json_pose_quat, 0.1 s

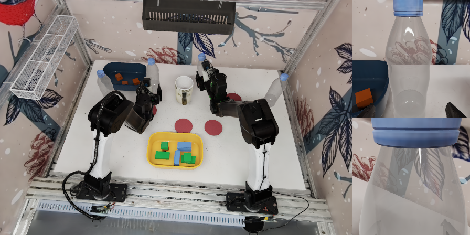R 564 -95 172, 95 29 -12, 31 -92 25, 63. L 503 160 113, 100 -1 -6, -1 -100 0, 71. Camera -192 -7 946, 53 3 -85, 7 -100 1
{"right": {"position": [0.564, -0.095, 0.172], "rotation": [0.014, -0.719, -0.201, -0.665], "gripper": 0.063}, "left": {"position": [0.503, 0.160, 0.113], "rotation": [0.002, 0.727, -0.003, 0.687], "gripper": 0.071}}

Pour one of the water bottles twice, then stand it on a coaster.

{"right": {"position": [0.558, -0.097, 0.201], "rotation": [0.011, -0.702, -0.199, -0.684], "gripper": 0.022}, "left": {"position": [0.504, 0.161, 0.113], "gripper": 0.073}}
